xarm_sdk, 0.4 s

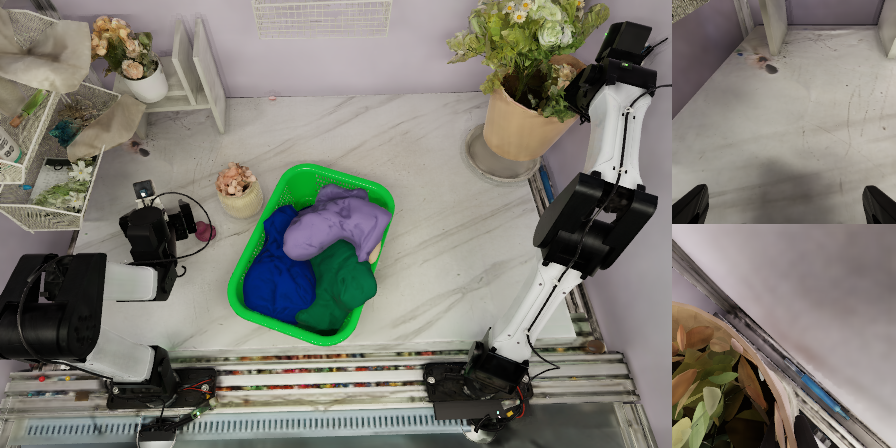R 496 -556 236, 51 -43 -75, -72 -68 -11, 8. L 365 354 78, 86 32 -39, 30 -95 -12, 91. Camera -99 -29 859, 47 -1 -88, -2 -100 0
right.set_servo_cartesian([495.8, -555.7, 236.3, -171.8, -41.2, -52.0])
right.set_gripper_position(76)
left.set_servo_cartesian([364.8, 354.0, 77.6, -162.7, -65.8, 1.8])
left.set_gripper_position(850)

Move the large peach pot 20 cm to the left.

right.set_servo_cartesian([496.6, -507.9, 228.6, -172.4, -40.7, -48.0])
right.set_gripper_position(0)
